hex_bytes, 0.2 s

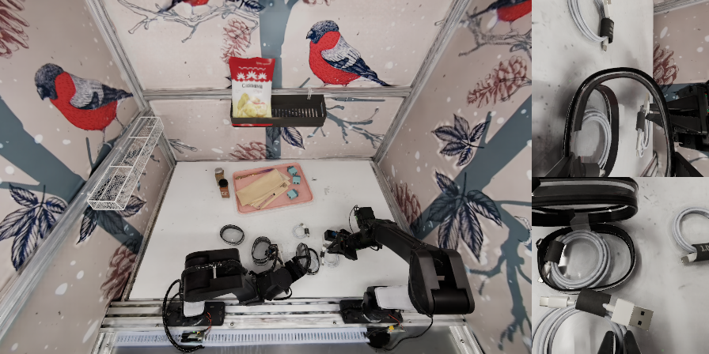R 250 835 327, -63 78 3, 9 3 100, 6. L 131 829 279, 71 34 62, 39 -92 5, 71. Camera 887, 0 76 65, 100 1 0

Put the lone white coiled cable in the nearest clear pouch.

81580280080080E7E9FD480080080080080080048C
